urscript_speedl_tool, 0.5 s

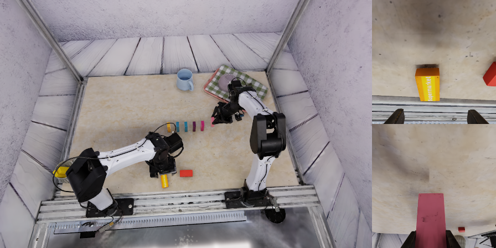R 143 876 497, -53 85 -2, 9 4 -100, 27. L -93 894 228, 6 97 -24, 99 -3 16, 60. Camera 955, 0 88 48, 100 0 0

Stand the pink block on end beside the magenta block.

speedl(in_tool([0.001, 0.000, 0.000, 0.00, 0.00, 0.00]), a=5) # right
rq_move(206) # right
speedl(in_tool([0.001, -0.001, 0.000, -0.01, 0.01, 0.00]), a=5) # left
rq_move(83) # left
